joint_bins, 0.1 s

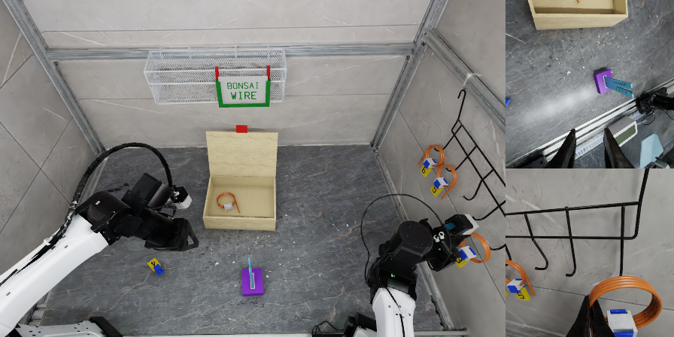R joints -25 44 20 26 51 2, 180 -533 278, 24 -97 2, -97 -24 -6, 5. L joints -35 72 70 -65 17 -28, 201 100 224, 14 -46 -88, -22 -88 43, 29. Camera -129 -58 885, 65 0 -76, -1 -100 -1

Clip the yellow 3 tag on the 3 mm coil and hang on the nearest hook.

116 132 130 131 117 128 0 128 128 128 128 128 128 80
